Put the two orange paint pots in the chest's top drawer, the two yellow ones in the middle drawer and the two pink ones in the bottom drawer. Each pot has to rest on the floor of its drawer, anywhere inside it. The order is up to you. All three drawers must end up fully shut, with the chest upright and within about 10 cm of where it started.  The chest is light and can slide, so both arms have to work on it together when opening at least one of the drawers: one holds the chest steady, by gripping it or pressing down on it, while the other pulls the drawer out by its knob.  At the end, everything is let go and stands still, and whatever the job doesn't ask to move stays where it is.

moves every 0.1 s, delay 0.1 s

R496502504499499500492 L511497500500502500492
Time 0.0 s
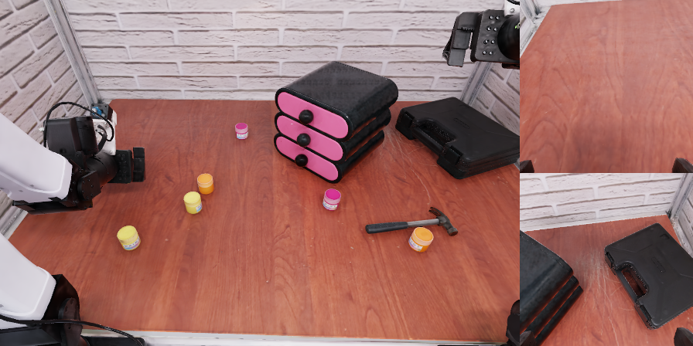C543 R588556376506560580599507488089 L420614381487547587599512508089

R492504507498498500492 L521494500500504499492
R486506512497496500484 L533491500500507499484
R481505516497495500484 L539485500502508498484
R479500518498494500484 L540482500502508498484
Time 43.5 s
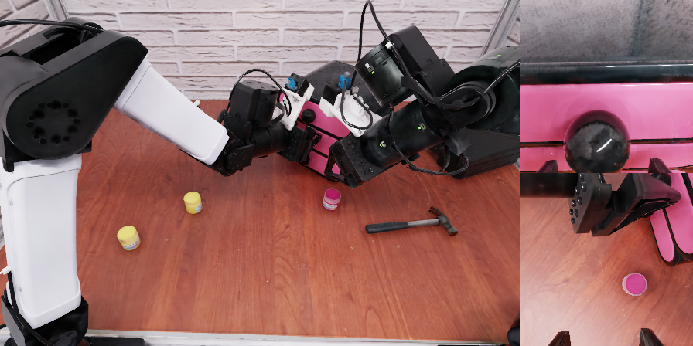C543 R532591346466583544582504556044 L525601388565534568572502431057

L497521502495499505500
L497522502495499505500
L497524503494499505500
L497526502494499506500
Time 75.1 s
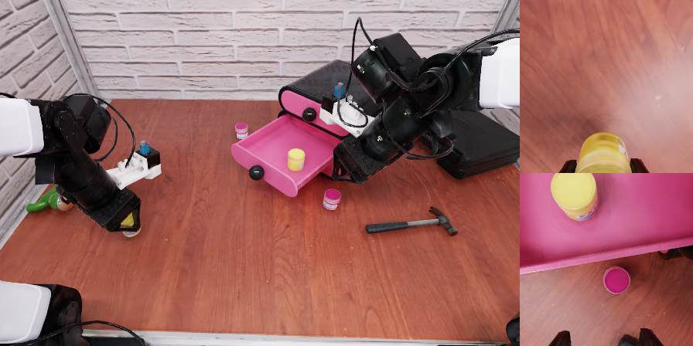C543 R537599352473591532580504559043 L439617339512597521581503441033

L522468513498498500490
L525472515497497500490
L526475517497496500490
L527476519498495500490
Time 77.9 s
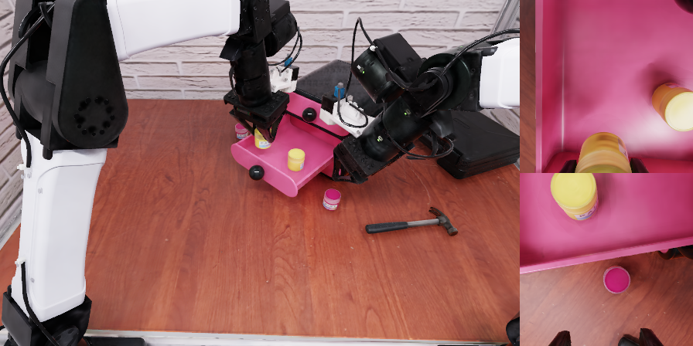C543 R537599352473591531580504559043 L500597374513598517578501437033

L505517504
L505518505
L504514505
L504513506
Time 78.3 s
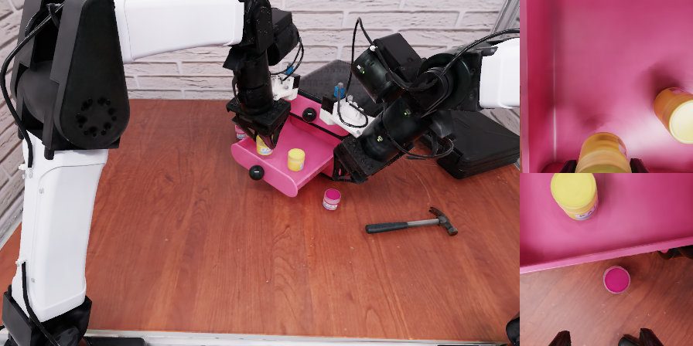C543 R537599352473591531580504559043 L501601374512598517578501437033

L503512505
L503513504
L502514504
L503514504
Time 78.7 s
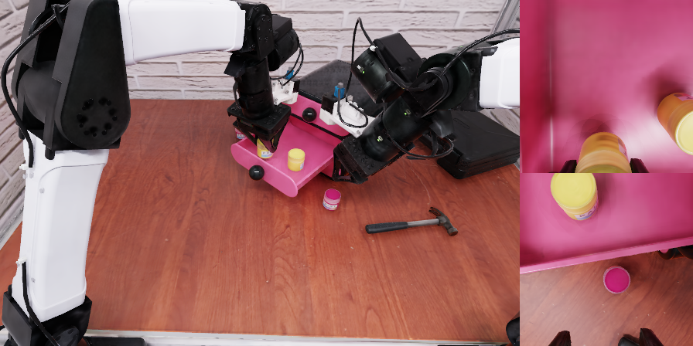C543 R537599352473591531580504559043 L501603374513598517578501437033

L503512505
L503510504
L503508504
L502507503
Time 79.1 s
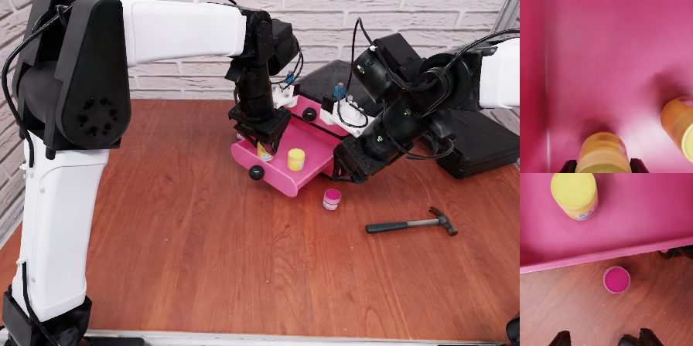C543 R537599352473591531580504559043 L501605375513598517578501437033

L501507503
L501507503
L501506502
L501504502
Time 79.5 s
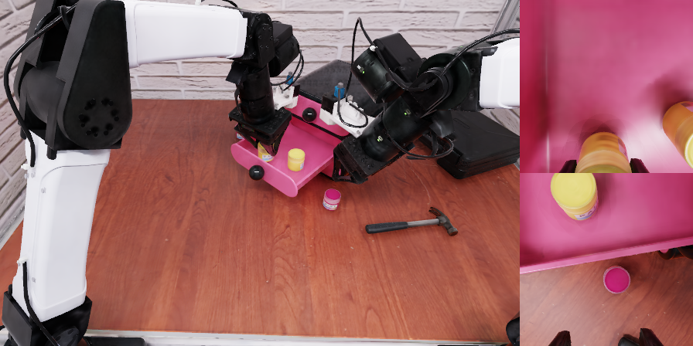C543 R537599352473591531580504559043 L501606375513598518579501438033

hold
hold
hold
hold
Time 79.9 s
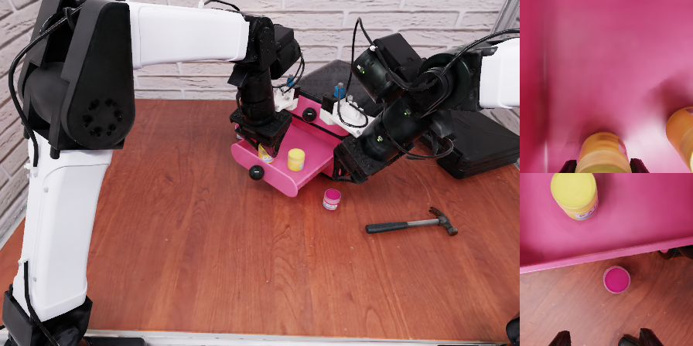C543 R537599352473591531580504559043 L502607375512598518579501439033

L500499500501500500526
L500499500501500500526
L500499500500500500518
hold
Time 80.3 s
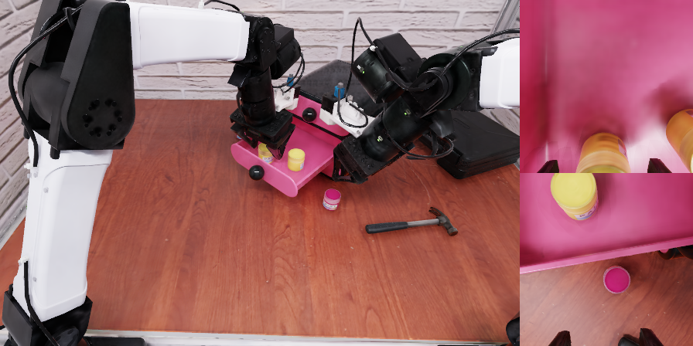C543 R537599352473591531580504559043 L502607376512598518579502439057

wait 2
L499488497503503497500
L499476496507506494500
L498462492512509490500
L500446492517511486500
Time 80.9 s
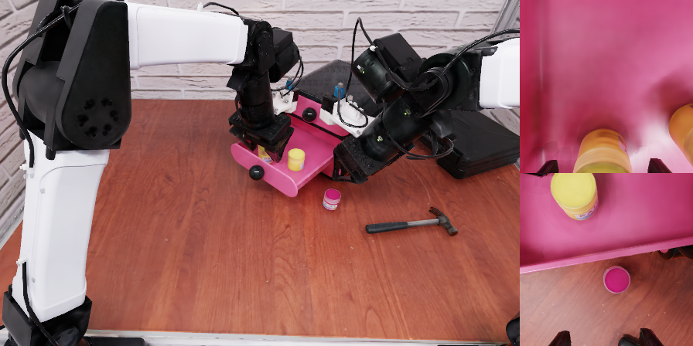C543 R537599352473591531580504559043 L501607374512598518578502438057

L501445492518511484500
L502454493517511485500
L500471491515510487500
L498482489513509488500
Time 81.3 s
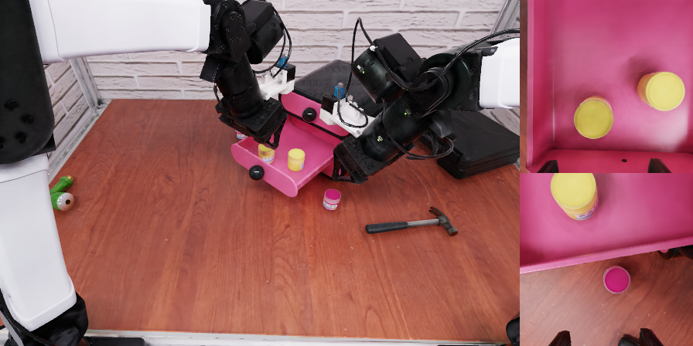C543 R537599352473591531580504559043 L499595369526592530573502432057

L495489485515508486500
L493489485518507482500
L493495485522506479500
L495498490525505476500
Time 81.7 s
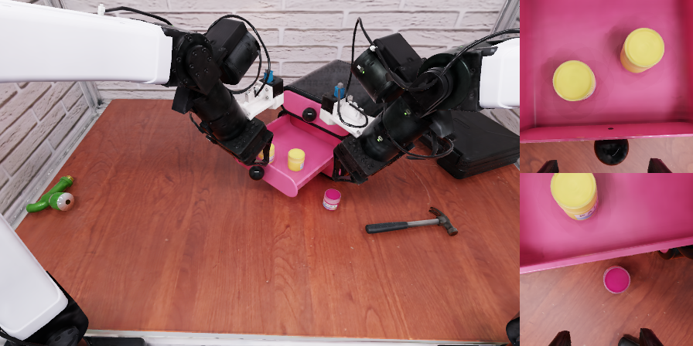C543 R537599352473591531580504559043 L495598360535587535569501428057

L500503495527503474500
L503504500529501473500
L509496510527500475500
L513486518525499478500
